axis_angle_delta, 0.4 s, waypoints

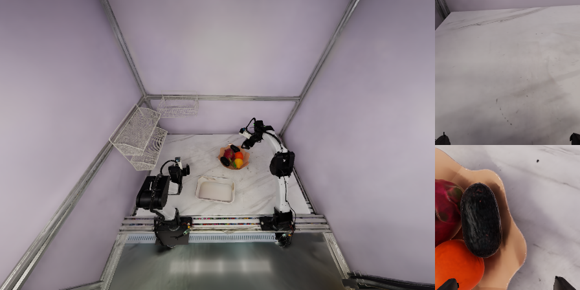R 521 -164 128, 26 45 -85, 82 -58 -5, 74. L 366 327 60, 90 13 -42, 10 -99 -8, 93. Camera -130 68 890, 64 -2 -77, -1 -100 2

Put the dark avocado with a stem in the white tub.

right position: -0.7 1.8 0.0; rotation: 0.30 0.51 0.81 8.6; gripper: 7.4
